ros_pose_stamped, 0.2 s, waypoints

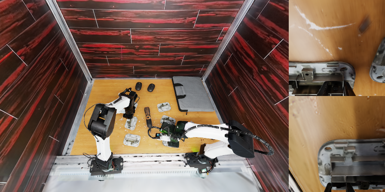R 105 -121 29, 1 1 -100, 97 -25 0, 19. L 314 158 29, -1 0 -100, 95 -32 -1, 18. Camera -109 90 862, 60 -5 -80, -7 -100 1
right_pose: {position: {x: 0.1053, y: -0.1207, z: 0.0286}, orientation: {x: -0.791, y: -0.612, z: -0.007, w: 0.003}}
right_gripper: {position: 0.0189}
left_pose: {position: {x: 0.3139, y: 0.1576, z: 0.0291}, orientation: {x: -0.814, y: -0.581, z: 0.003, w: 0.001}}
left_gripper: {position: 0.0180}

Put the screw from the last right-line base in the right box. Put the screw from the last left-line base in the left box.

right_pose: {position: {x: 0.1060, y: -0.1200, z: 0.0275}, orientation: {x: -0.791, y: -0.612, z: -0.005, w: 0.006}}
right_gripper: {position: 0.0030}
left_gripper: {position: 0.0034}
